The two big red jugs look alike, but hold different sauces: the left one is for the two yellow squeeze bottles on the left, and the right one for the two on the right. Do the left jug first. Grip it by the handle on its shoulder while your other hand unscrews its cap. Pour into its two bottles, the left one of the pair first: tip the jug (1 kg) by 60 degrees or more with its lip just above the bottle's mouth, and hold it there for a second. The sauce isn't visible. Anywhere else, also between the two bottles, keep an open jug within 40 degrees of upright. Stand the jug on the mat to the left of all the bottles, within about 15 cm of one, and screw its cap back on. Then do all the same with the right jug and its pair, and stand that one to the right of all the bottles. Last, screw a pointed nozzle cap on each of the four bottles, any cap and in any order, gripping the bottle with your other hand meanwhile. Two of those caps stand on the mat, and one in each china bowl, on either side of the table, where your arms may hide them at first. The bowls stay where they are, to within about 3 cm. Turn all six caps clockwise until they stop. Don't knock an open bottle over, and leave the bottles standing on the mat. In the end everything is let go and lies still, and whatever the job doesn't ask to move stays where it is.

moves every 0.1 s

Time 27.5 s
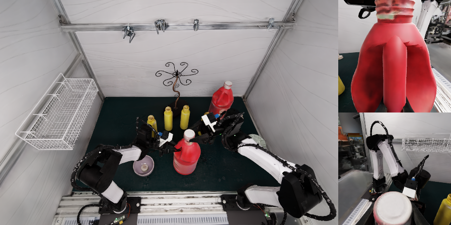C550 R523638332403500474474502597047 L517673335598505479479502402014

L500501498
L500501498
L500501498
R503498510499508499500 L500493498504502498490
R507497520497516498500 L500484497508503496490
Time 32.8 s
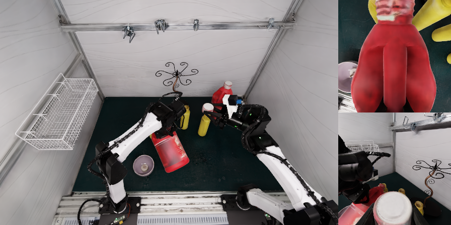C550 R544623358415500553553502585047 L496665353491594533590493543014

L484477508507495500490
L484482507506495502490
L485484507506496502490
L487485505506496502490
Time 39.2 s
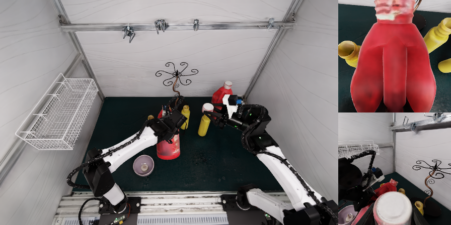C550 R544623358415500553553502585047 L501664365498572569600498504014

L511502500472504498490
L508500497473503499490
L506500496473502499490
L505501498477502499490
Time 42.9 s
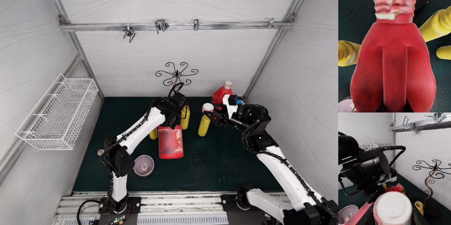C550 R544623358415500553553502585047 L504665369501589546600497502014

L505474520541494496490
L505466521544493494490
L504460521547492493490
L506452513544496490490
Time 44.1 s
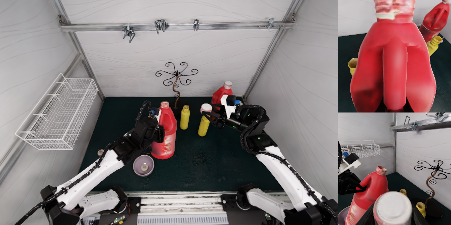C550 R541623357414500552552502586047 L492648353539547579592491461014

R451507497503498500500 L471432487531521489490
R439509496503498500500 L468433492534516491490
R437509497504500501500 L467434495536513494490
R436506498504503502500 L467437500540509497490
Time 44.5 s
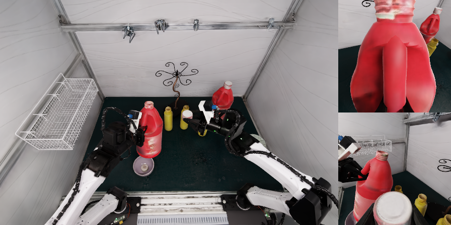C550 R519630352410504543543503590047 L473642348544536582589495455014

R436502499505505503500 L468437503544507501490
R435498500506507505500 L473439504548508504490
R434495500506509506500 L476434506553509506490
R433496501505509507500 L482440507554513508490
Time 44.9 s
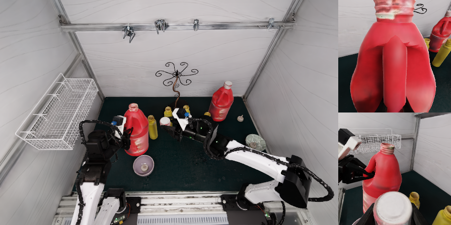C550 R494636348410506542543503590047 L457646348538526589592503460014

R432497501504510507500 L485446506554517511490
R439495505504508507500 L485470506547522510490
R446495508503507507500 L482495506540526510490
R464490512503505507500 L477519506531526507490
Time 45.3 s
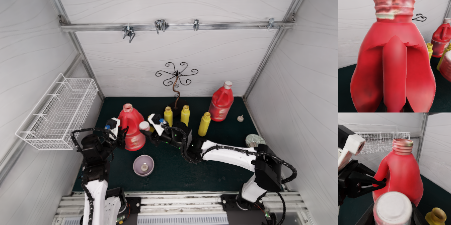C550 R474641346411506545545501589047 L452647351542514590590506457014

R476487513503504506500 L474540507522526505490
R490486509502502506500 L478542505518522505490
R496486505502501505500 L485536500517518505490
R499491503502501504500 L498517495519515508490
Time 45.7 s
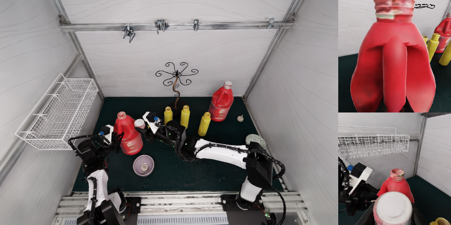C550 R468639349412503547547501588047 L441669355548512587588496453014

R499492502502501504500 L511491494523515511490
R499492502501501504500 L516480495522514512490
R499492502501501504500 L513487496518512510490
R499494502501501503500 L511490497514510508490
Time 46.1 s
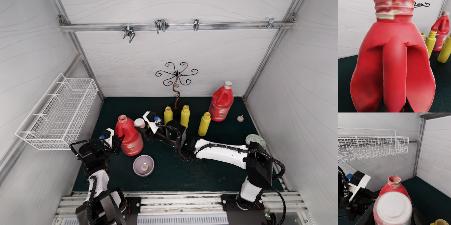C550 R468638349412501547547501588047 L441672355551509585586500449014

R498496502 L510492497512509506490
R499498501 L509492497510508505490
L509495497508507504490
L508503496503506501490
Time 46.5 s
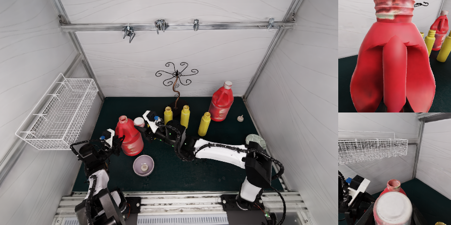C550 R468637350412499548548501588047 L442672354552508585585500448014

L508511496499505499490
L507507496500504499490
L506504496501503500490
L506504496501503500490
L506504497501504500490
L506504497502504500490
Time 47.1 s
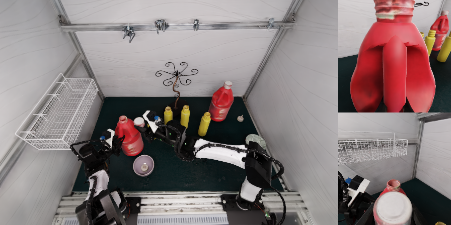C550 R468637350412499548548502588047 L442672354552508585586500448014

L506504497502504500490
L507504497502504500490
L507504497502504500490
L506504498502504500490
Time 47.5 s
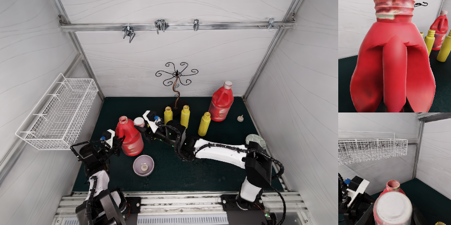C550 R468637350412499548548502588047 L442673354552508585585501448014

L505503499501504500490
L504503499
L504502498
L503502498
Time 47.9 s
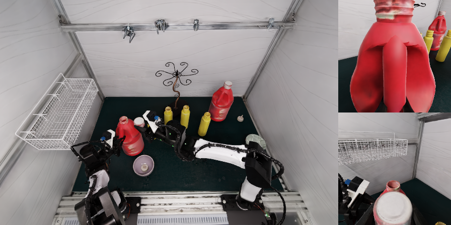C550 R468637350412499548548502588047 L442673354553507584584502446014

L503502498
L503502498
L503502498
L503503499
L502503499
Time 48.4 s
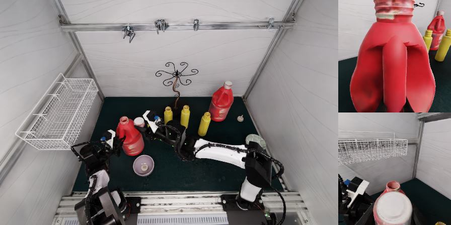C550 R468637350412499548548502588047 L443673354554506584584503445014

L501503499
L500503500
L500503500
L500503500
L500503500
L500503500
L500503500
L500503500
L500502500
R492498505500500499500 L500502500
R483496510499500498500 L500503500
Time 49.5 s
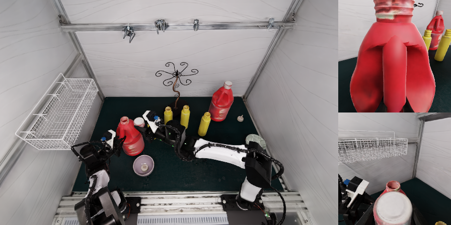C550 R468638350412500548548502588047 L443673354555506583583503445014

R467494519 L500502500
R455497525 L500502500
R452507527499500498500 L500502500
R454516527499500498500 L500502500
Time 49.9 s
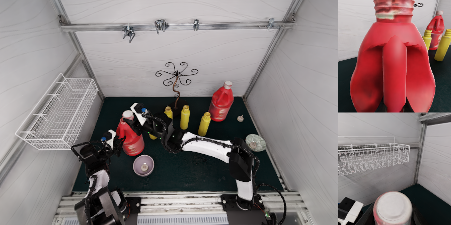C550 R453633357412498548548502588047 L443673354555506583583503445014

R465521521 L500502500
R474520517500500500500 L500502500
R488516510 L500502500
R496511506 L500502500
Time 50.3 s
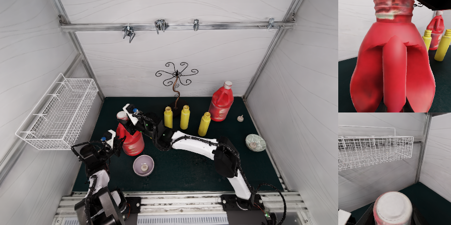C550 R446640361412501548548502588047 L443673354555506583583503445014

R501506503 L500502500
R503507501 L500502500
R505510500 L500502500
R506510498 L500502499
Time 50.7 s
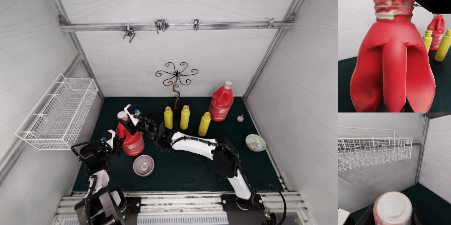C550 R446642361412499548548502588047 L443673354554506584584502445014

R506511498 L501502499
R506503498 L501502499
R503499499501499501500
R500503501
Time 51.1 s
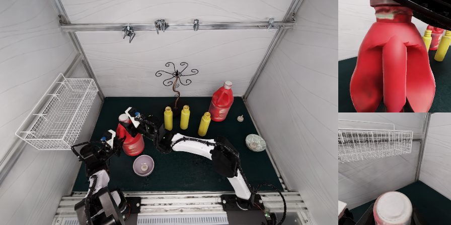C550 R447645361412500548548502587047 L443673354555506583584502445014

R500503501
R501503501
R501503501
R501503501
R501502501
R501502501
R501503501
R501502501
R501502501
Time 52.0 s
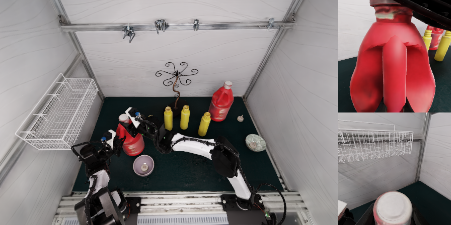C550 R447645361412499548548502588047 L443673354555506583583502445014

R501502501
R500502501
R500502502
R500503501
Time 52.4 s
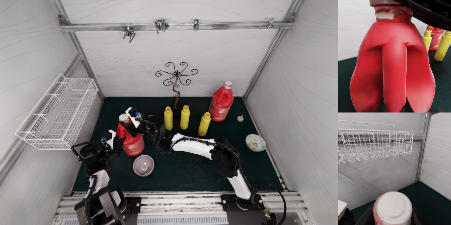C550 R447645361412499547547502588047 L443673354555506583583502445014

R500502501500501499532
R500502501500501499532
R500502500500500499519
hold
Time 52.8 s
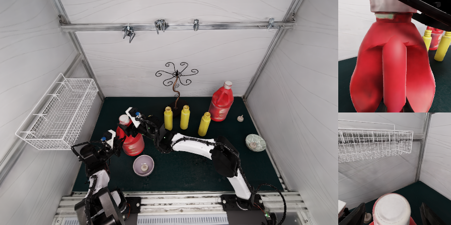C550 R447646362412499548548502588078 L443673354555506583583502445014

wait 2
R498500498500499500500
R497500496500498500500
R496500492500490500500 L501501499500501500490
R495501488500483500500 L501501499500503500490
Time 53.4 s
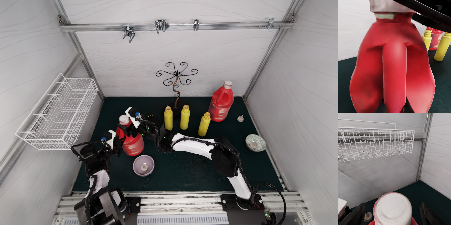C550 R446646361411500545545502589078 L443673354555506583583503445014

R497502486500471499500 L501501499500505500490
R499504485500463499500 L501500498500507500490
R500505486500459498500 L500499499500508500490
R499504485499457498500 L500500499500509500490
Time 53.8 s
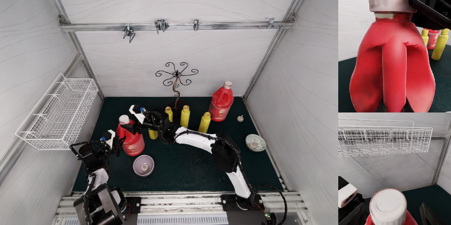C550 R448647362402501522522502598078 L443673354558506581581503442014

R498503483499456498500 L500500500500509500490
R499504481498456498500 L499500500500508500490
R500504484498460498500 L499500500500507500490
R500505488498465498500 L498500500500505500490
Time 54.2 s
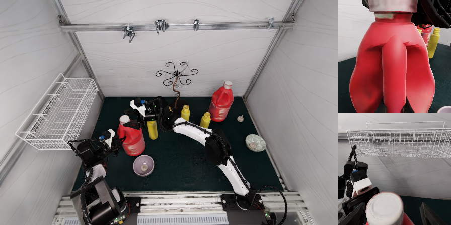C550 R447646362402500481481501598078 L443673354566506575575502434014

R500504492499475499500 L497501501
R499503495500484499500 L495501502
R500504494499490499500 L495501503
R499502495499494499500 L495501503
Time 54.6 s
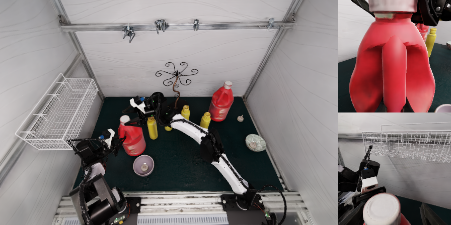C550 R447645362406499466466500594078 L444673354568506573573503431014

R499503496498496499500 L495501503
R499504498498498499500 L495501503
R499504499 L495501503
R498505499 L495501503
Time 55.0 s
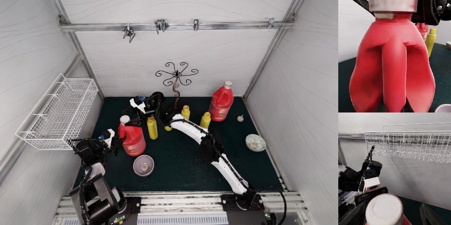C550 R447645361407499465465500593078 L444673354569506572572503431014

R498505499 L495501503
R499504500 L495501503
L495501503
R500497499 L495501503
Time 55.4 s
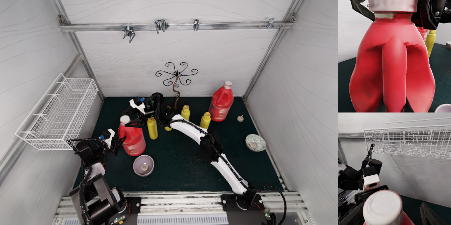C550 R447647362407500464464502593078 L444673354569506572572503431014

R500496499 L495501503
R500497499 L495501503
L495501503
L495501503
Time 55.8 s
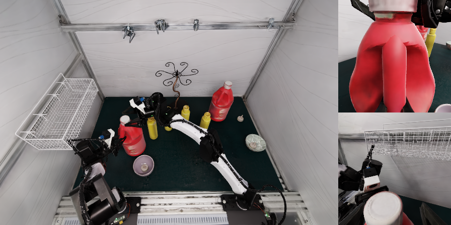C550 R447646362407499464464502593078 L444673354569506572572503431014

L494501503
R501500493501500500466 L495501503
R502500486501499500466 L495501503
R503500488500500500481 L495501503
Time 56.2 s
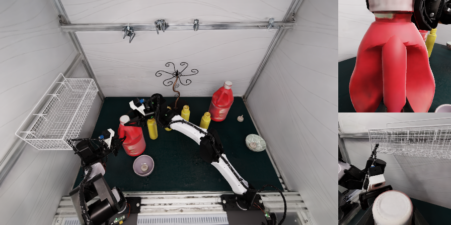C550 R447647359408499461461502592046 L444673354569506573573502431014

R503496496 L495501503
R502496500501503500500 L495501504
R501495501 L494500504
R500493505501508501500 L494500504499496501490
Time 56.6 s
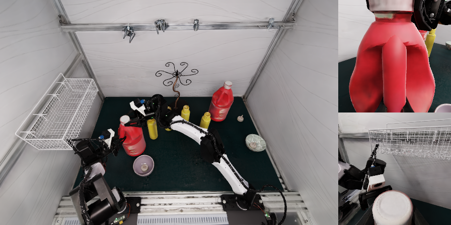C550 R447647359407499462462501593046 L444673354569506572572502431014

R499491508501514502500 L494500505499495501490
R500490512501526502500 L495500505499493500490
R501489515500535502500 L495499505499491500490
R503490516500541502500 L494500504499489500490
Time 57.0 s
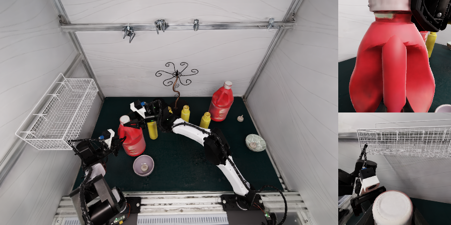C550 R447647359402499481481502598046 L444673353567506574574502433014

R505491518500543502500 L494500504498489500490
R507492517500544502500 L495500505498489500490
R509493517500544501500 L495501505498489500490
R511494515500544501500 L496501504499488499490
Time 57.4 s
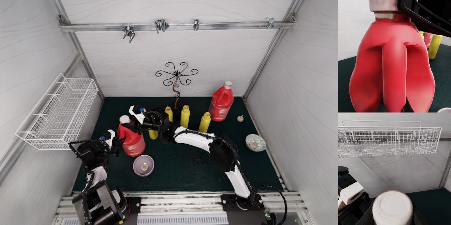C550 R447647360402499519518502598046 L444673353562507578578501438014

R513495514499544500500 L496501504499489500490
R514495511499542500500 L497501504499489500490
R515496508499540499500 L498501504499490500490
R513496504499534499500 L498501504500491500490
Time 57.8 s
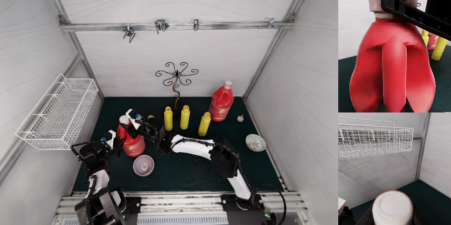C550 R447648361414499552552502586046 L444673353557507582582501443014

R511496501499528500500 L498501503500492500490
R508495499500519500500 L498500503500494500490
R504495497500513500500 L498500503500494500490
R502495497500508500500 L497500504499495499490
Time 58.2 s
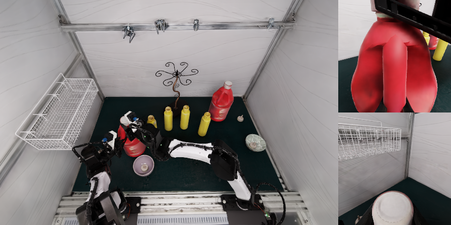C550 R448647360423500564564502577047 L445673352555506583583503445014

R502495498500506500500 L496500504499495499490
R501495498500504501500 L496500504499495499490
R501495498500504501500 L496500504499495499490
R501495497501503501500 L496500504499495499490
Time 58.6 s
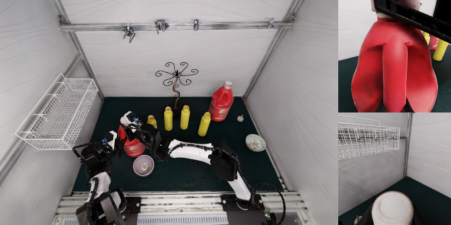C550 R448647360425501566566502575047 L445673352555506583583503445014

R501495497501503501500 L496500504499495499490
R501495498 L496500504499495499490
R500495498 L495500504499495499490
R500495498 L495500504499495499490
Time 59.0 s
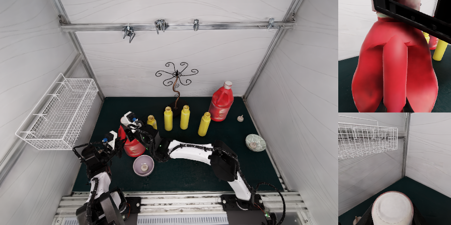C550 R448647360426501568568502574047 L445673352555506583583503445014

R499495498 L495500505499495499490
R499496498 L495500504499495499490
R499495498 L495500504499496499490
R499495498 L495500503499496499490
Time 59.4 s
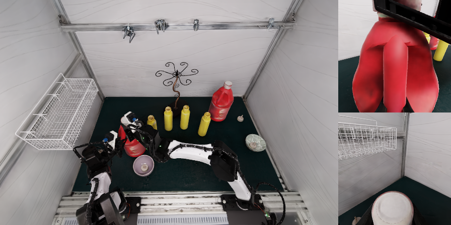C550 R449647360427501569569502573047 L445673352554506584584503445014

R499495498 L495499503499497499490
R499496498 L496498503500497500490
R499495498 L496498503
R498495498 L496498503
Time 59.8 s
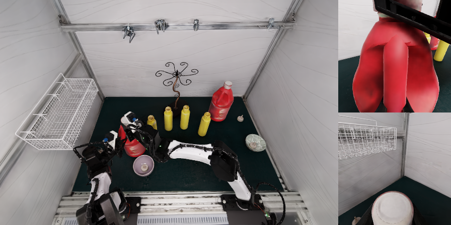C550 R449648360427501569569502573047 L445673353554507584584503446014

R498496498500499501530 L496498502500497500538
R499496498500499501530 L496498502500498500538
R500498500500499501517 L498499501501500500529
R504505507 L504498498502504501500
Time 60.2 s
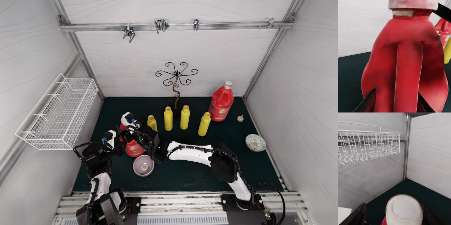C550 R447645357426498567567503574076 L443673354548508587588499452050

R504506507 L506496497503505502500
R503506506 L506496497503505503500
R503507505 L505496497503505503500
R503506504 L506497496502505502500
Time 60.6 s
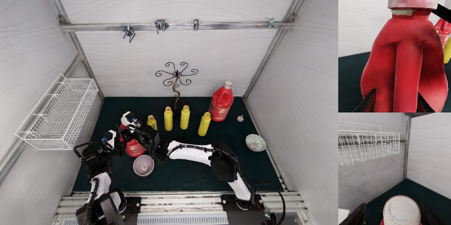C550 R447645358426498567567503574076 L443673354549508587587500451051

R503506503 L508499495501506501500
R507503496499501499500 L505501489500506500500
R512499491 L502503482498507499500
R521490482 L496503472497506498500
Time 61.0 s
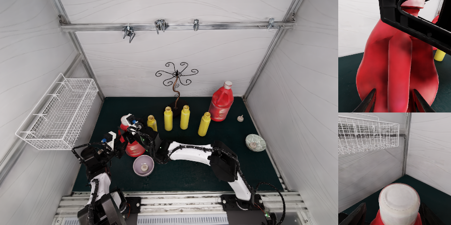C550 R449651358426503567567501574076 L443674351553508584585499447051

R528474474 L493500466498505498500
R541462463497498505500 L492495466500504499500
R548458454494495507500 L493489469503504500500
R560470458486492506500 L495484476505503501500
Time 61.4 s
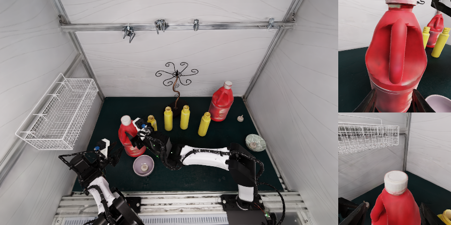C550 R462645348424505565565504576076 L438674341552509585586497448051

R565486465479488505500 L498484480505502501500
R570502478477491502500 L505485482503501499500
R575513490477495499500 L507483483502500497500
R578518508480505498500 L525480485502505500500
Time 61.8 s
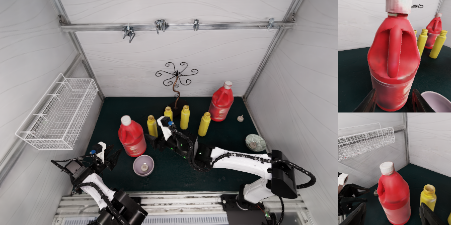C550 R486642342420512559560520577076 L438672336551508586586494450051

R579520520482512497500 L542478487503512503500
R577520533485520497500 L554478490505519507500
R576522540487525496500 L556479494505522509500
R574524544488528496500 L548483501503522505500
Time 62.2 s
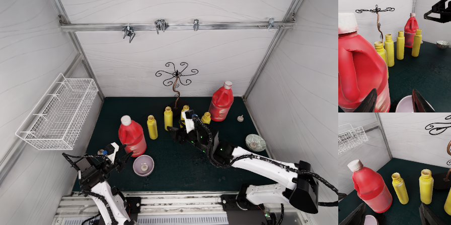C550 R511645354433521572574529561076 L456666332570508571571504430051

R574524547489531495500 L542483508502521504500
R575523548490533496500 L542478513504520502500
R575521548492534496500 L543473516506520501500
R576520548492534496500 L547470520506520497500
